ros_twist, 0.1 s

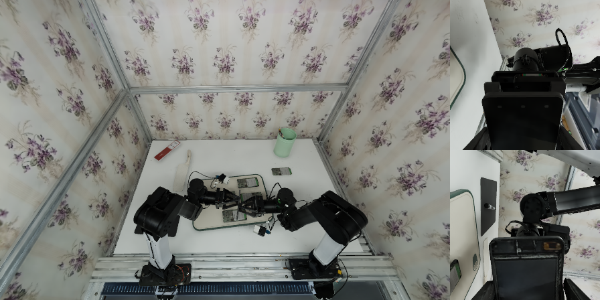R 211 -12 153, 0 100 -2, -16 2 99, 60. L 240 5 157, -16 -99 -1, -16 1 99, 57. Camera -123 60 899, 67 -2 -75, -4 -100 -1

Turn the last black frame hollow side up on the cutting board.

right_twist: {linear: {x: 0.000, y: 0.000, z: 0.000}, angular: {x: 0.00, y: 0.00, z: 0.00}}
right_gripper: {position: 0.051}
left_twist: {linear: {x: 0.000, y: 0.000, z: 0.000}, angular: {x: 0.00, y: 0.00, z: 0.00}}
left_gripper: {position: 0.052}
